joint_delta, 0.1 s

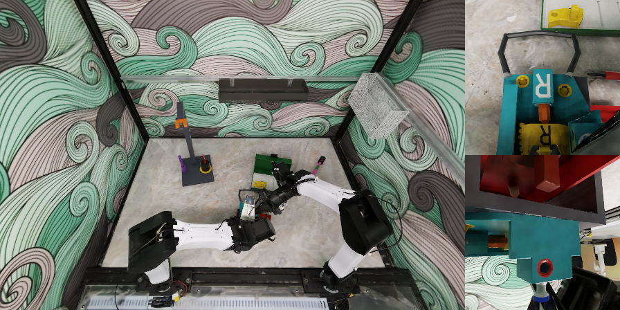R joints 27 99 63 -46 -56 102, 221 -35 118, -29 77 -57, -94 -34 2, 5. L joints -72 96 55 -23 -41 -53, 215 -7 89, 74 -12 -67, -17 -99 0, 10. Camera -123 49 879, 64 1 -77, 0 -100 0

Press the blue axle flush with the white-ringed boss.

R497489514484509492500 L503494497502501504490
